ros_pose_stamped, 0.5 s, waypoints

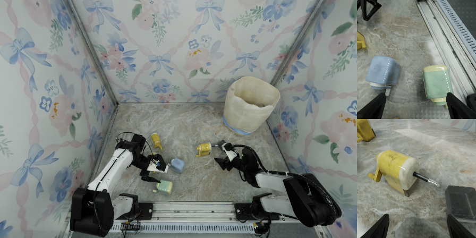R 277 -169 56, 65 58 -49, 66 -75 0, 76. L 146 162 135, -14 -69 -71, -95 31 -10, 80. Camera -123 75 882, 63 0 -78, 0 -100 0
right_pose: {position: {x: 0.2766, y: -0.1688, z: 0.0559}, orientation: {x: -0.808, y: -0.304, z: -0.472, w: 0.179}}
right_gripper: {position: 0.0757}
left_pose: {position: {x: 0.1464, y: 0.1622, z: 0.1351}, orientation: {x: 0.528, y: -0.760, z: 0.260, w: 0.275}}
left_gripper: {position: 0.0803}

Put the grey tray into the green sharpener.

right_pose: {position: {x: 0.2974, y: -0.2488, z: 0.0456}, orientation: {x: -0.834, y: -0.252, z: -0.467, w: 0.152}}
right_gripper: {position: 0.0763}
left_pose: {position: {x: 0.1138, y: 0.1896, z: 0.1320}, orientation: {x: 0.578, y: -0.718, z: 0.238, w: 0.306}}
left_gripper: {position: 0.0807}
